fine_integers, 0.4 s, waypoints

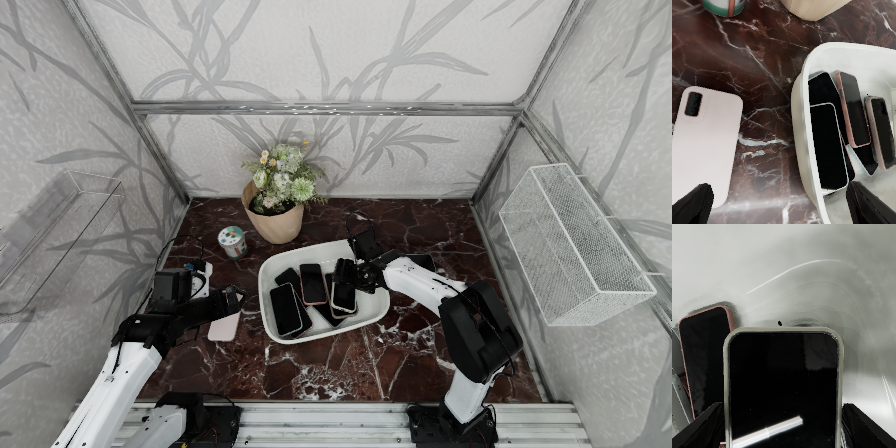R 353 -59 65, 31 38 -87, -11 -90 -43, 75. L 251 247 143, 57 -29 -77, 12 -90 42, 88. Camera -60 -28 847, 62 0 -78, 0 -100 0
35305,-5944,6479,-26808,2414,-3877,7508,25060,24744,14335,26205,3347,7844,8751

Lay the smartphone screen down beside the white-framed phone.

32057,-2096,14754,-20229,4167,-3648,5666,25914,15355,18242,19258,4249,6122,8816
